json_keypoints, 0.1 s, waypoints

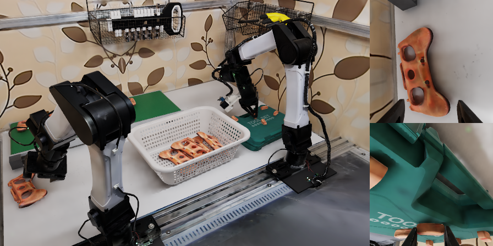R 251 -338 75, -27 -28 -92, 74 -68 -1, 30. L 291 443 58, 44 37 -82, -5 -90 -44, 58. Camera -474 383 634, 74 -42 -52, -49 -87 -1
{"right": {"points": [283.6, -304.2, 184.9, 232.7, -321.4, 74.8, 269.5, -355.2, 74.4]}, "left": {"points": [238.3, 398.3, 155.9, 289.3, 408.1, 40.8, 293.1, 478.4, 75.2]}}

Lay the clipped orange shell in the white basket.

{"right": {"points": [284.2, -303.7, 183.8, 243.8, -331.5, 73.8, 258.4, -345.0, 73.7]}, "left": {"points": [240.5, 375.1, 156.0, 311.3, 416.5, 60.1, 280.5, 478.5, 95.9]}}
